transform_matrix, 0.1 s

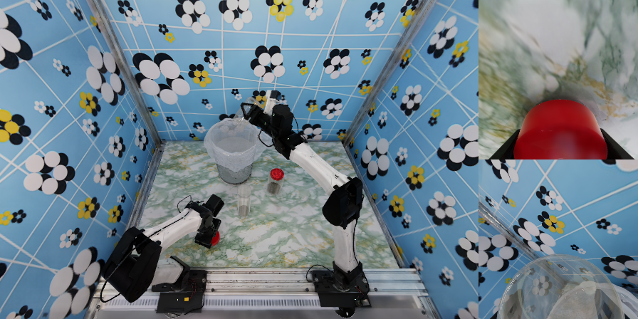R 550 40 398, 81 58 1, 45 -60 -66, 67. L 163 200 22, 3 -6 -100, 94 -33 4, 69. Camera -118 77 881, 64 0 -77, 0 -100 0
right matrix: 0.377 0.447 0.811 0.550 -0.541 -0.604 0.585 0.040 0.751 -0.660 0.014 0.398; gripper: 0.067
left matrix: 0.332 0.943 0.026 0.163 0.942 -0.331 -0.056 0.200 -0.044 0.043 -0.998 0.022; gripper: 0.069

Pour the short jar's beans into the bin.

right matrix: 0.244 0.513 0.823 0.542 -0.376 -0.732 0.568 0.053 0.894 -0.448 0.014 0.404; gripper: 0.025
left matrix: 0.316 0.949 0.009 0.157 0.949 -0.316 -0.006 0.208 -0.003 0.010 -1.000 0.019; gripper: 0.028
